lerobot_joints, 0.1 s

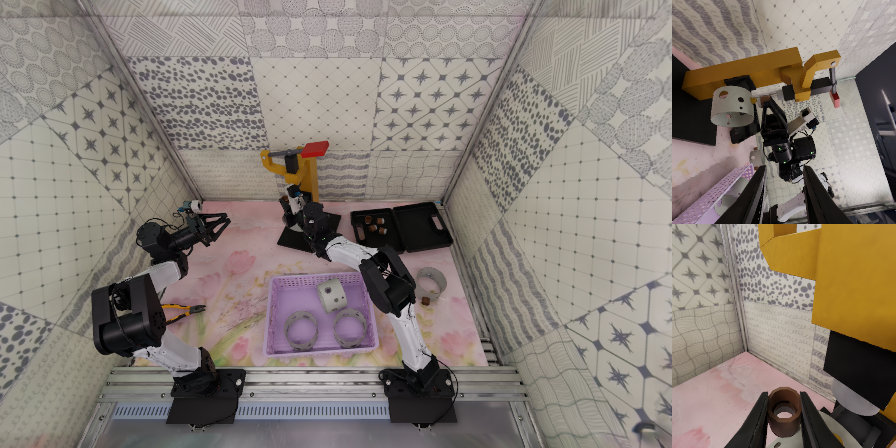R joints 39 126 93 33 0 -1, 510 109 252, 78 63 0, 63 -78 1, 26. L joints 20 94 49 57 76 -90, 399 284 280, 56 -82 7, -19 -5 98, 32. Camera -118 -60 895, 63 -1 -78, 0 -100 1
{"right_j1.pos": 39.5, "right_j2.pos": 125.6, "right_j3.pos": 93.2, "right_j4.pos": 33.2, "right_j5.pos": -0.1, "right_j6.pos": -1.1, "right_grip.pos": 29, "left_j1.pos": 20.5, "left_j2.pos": 93.6, "left_j3.pos": 49.0, "left_j4.pos": 57.0, "left_j5.pos": 76.2, "left_j6.pos": -90.3, "left_grip.pos": 34}

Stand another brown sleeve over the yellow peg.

{"right_j1.pos": 37.4, "right_j2.pos": 126.2, "right_j3.pos": 93.7, "right_j4.pos": 33.1, "right_j5.pos": -0.1, "right_j6.pos": -1.0, "right_grip.pos": 0, "left_j1.pos": 20.5, "left_j2.pos": 93.6, "left_j3.pos": 49.0, "left_j4.pos": 57.0, "left_j5.pos": 76.2, "left_j6.pos": -90.3, "left_grip.pos": 35}
